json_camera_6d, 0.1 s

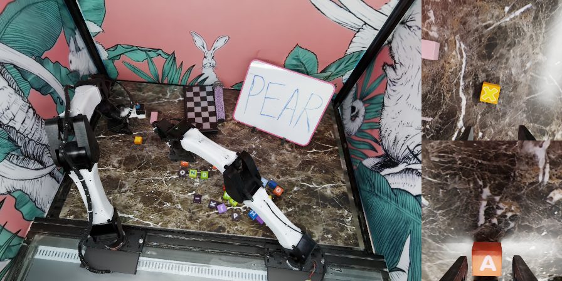R -104 71 1004, 0 35 94, 100 7 -3, 41. L -326 -49 986, 32 46 82, 17 83 -53, 40. Camera 920, 2 -54 -84
{"right": {"position": [-0.104, 0.071, 1.004], "rotation": [0.073, -0.933, 0.353, 0.997, 0.067, -0.028], "gripper": 0.041}, "left": {"position": [-0.326, -0.049, 0.986], "rotation": [0.931, -0.310, -0.192, 0.166, 0.830, -0.532], "gripper": 0.040}}

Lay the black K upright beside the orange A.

{"right": {"position": [-0.101, 0.065, 0.963], "rotation": [-0.207, -0.925, 0.319, 0.976, -0.170, 0.138], "gripper": 0.043}, "left": {"position": [-0.326, -0.049, 0.986], "rotation": [0.931, -0.311, -0.190, 0.169, 0.830, -0.531], "gripper": 0.040}}
